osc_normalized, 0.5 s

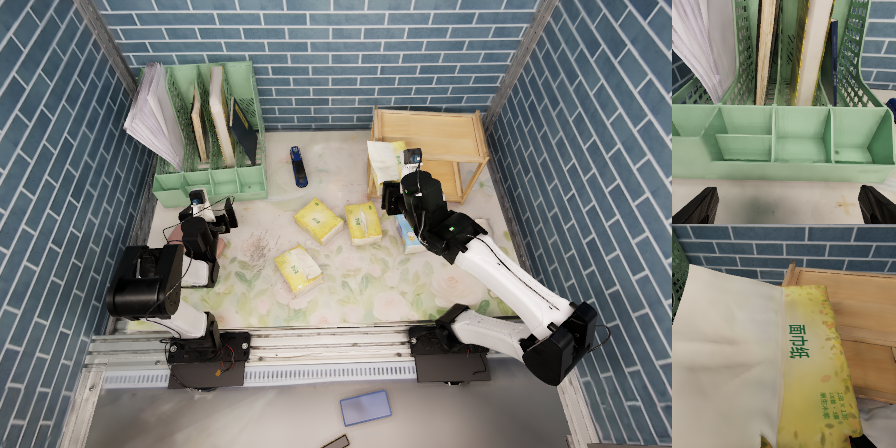R 310 -170 280, 89 11 -44, 12 -99 -2, 63. L 368 324 118, 97 10 -21, 11 -99 2, 93. Camera -197 8 966, 50 -3 -86, -4 -100 2

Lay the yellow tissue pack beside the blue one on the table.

[-0.307, 0.092, -0.184, -0.001, 0.004, 0.094, -0.21, 0.000, 0.000, 0.000, 0.000, 0.000, 0.000, -1.00]
